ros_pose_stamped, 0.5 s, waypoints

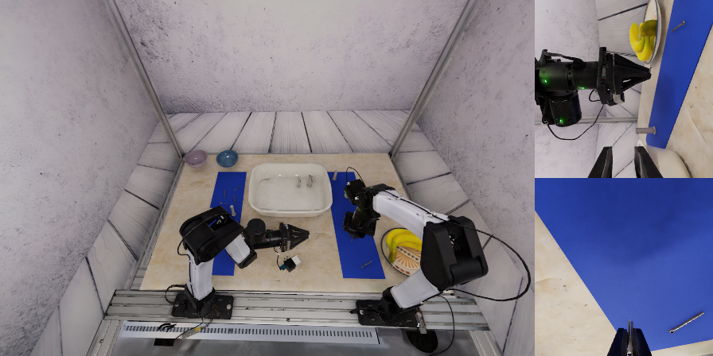R 244 -228 74, -3 0 -100, -37 -93 1, 2. L 214 -40 125, 17 -98 -4, -2 4 -100, 16. Camera -157 50 862, 65 6 -76, 4 -100 -4
right_pose: {position: {x: 0.2442, y: -0.2282, z: 0.0738}, orientation: {x: 0.982, y: -0.187, z: -0.015, w: 0.003}}
right_gripper: {position: 0.0022}
left_pose: {position: {x: 0.2141, y: -0.0401, z: 0.1251}, orientation: {x: -0.065, y: 0.717, z: -0.692, w: 0.055}}
left_gripper: {position: 0.0157}

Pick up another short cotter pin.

right_pose: {position: {x: 0.2408, y: -0.2066, z: 0.1092}, orientation: {x: 0.903, y: -0.430, z: -0.007, w: 0.002}}
right_gripper: {position: 0.0000}
left_pose: {position: {x: 0.2141, y: -0.0401, z: 0.1248}, orientation: {x: -0.065, y: 0.718, z: -0.691, w: 0.054}}
left_gripper: {position: 0.0144}
